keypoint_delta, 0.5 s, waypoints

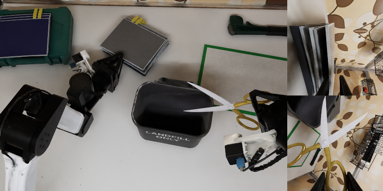R 199 596 235, -33 50 80, -39 -84 37, 35. L -105 848 482, 52 13 85, 7 -99 11, 18. Camera 908, -4 92 39, 100 4 0

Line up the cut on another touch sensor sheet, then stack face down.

R500500500485470512512529486 L504503502500496500499505499
